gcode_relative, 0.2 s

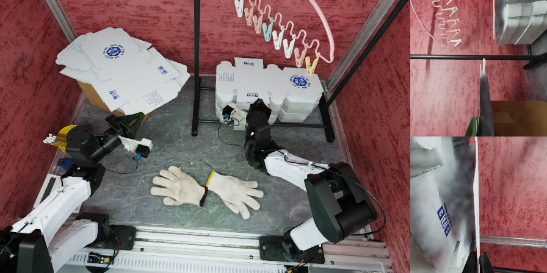R 437 -186 207, 98 -17 -14, 13 -3 99, 2. L 321 196 252, 79 -61 0, 0 0 -100, 2. Camera -88 -23 853, 50 2 -86, 6 -100 1

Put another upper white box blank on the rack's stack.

T1 G91 G1 X0.0 Y-0.2 Z-0.4 A-0.2 B1.3 C0.0 S42.4
T2 G91 G1 X-0.7 Y-0.2 Z4.0 A0.0 B0.0 C0.0 S0.0
